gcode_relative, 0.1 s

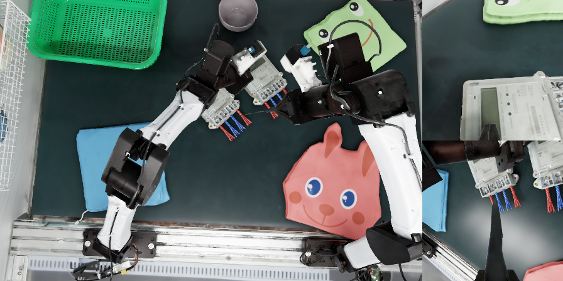R 345 -91 255, 6 48 -88, 35 -83 -43, 18. L 507 -36 72, 47 -66 -59, -82 -57 -1, 0. Camera 175 59 940, 13 1 -99, 4 -100 0

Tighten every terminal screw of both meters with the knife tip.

T1 G91 G1 X8.9 Y-5.4 Z-0.2 A-3.2 B-4.1 C7.7 S0.0
T2 G91 G1 X0.2 Y0.1 Z-2.0
